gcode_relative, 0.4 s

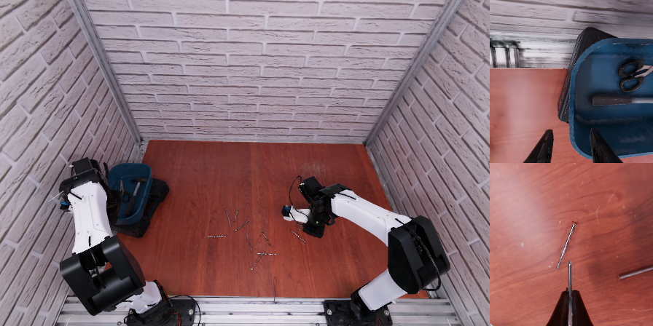R 250 -185 61, 0 2 -100, 93 -38 -1, 2. L 249 483 166, 13 21 -97, 99 2 13, 36. Camera -106 74 887, 63 -2 -78, 0 -100 3

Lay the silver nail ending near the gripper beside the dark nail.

T1 G91 G1 X23.2 Y-17.1 Z-0.6 A0.5 B-1.3 C-16.2 S0.0
T2 G91 G1 X0.0 Y0.0 Z0.0 A0.0 B0.0 C0.0 S35.9
